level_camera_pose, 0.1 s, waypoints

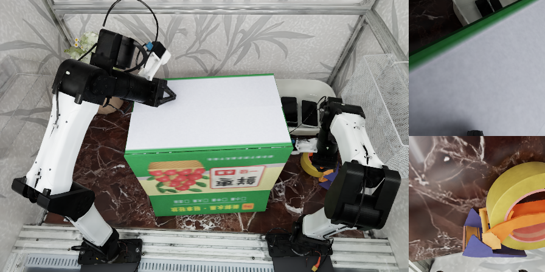R 371 740 385, 19 98 -6, 33 -1 94, 56. L -101 477 450, 63 67 40, 74 -36 -56, 0. Camera 878, -2 83 56, 100 3 0
R593685346519598494533499594056 L475619362563567540574464444000

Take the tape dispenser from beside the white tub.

R597690351513599495530501595055 L476626362562572531574461445000
